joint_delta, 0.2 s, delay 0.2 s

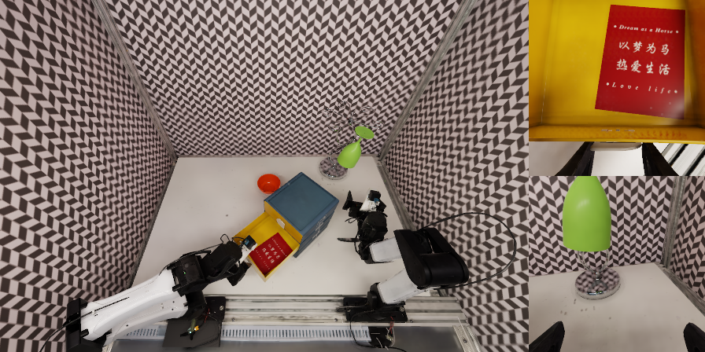R joints 4 90 13 74 14 3, 375 -323 155, 98 -18 -6, -19 -98 -3, 93. L joints -60 38 30 -45 -8 -10, 125 137 125, 41 -45 -79, -74 -68 0, 38. Camera -113 55 889, 63 2 -78, 1 -100 -2

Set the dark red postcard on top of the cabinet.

L490500508472495490515
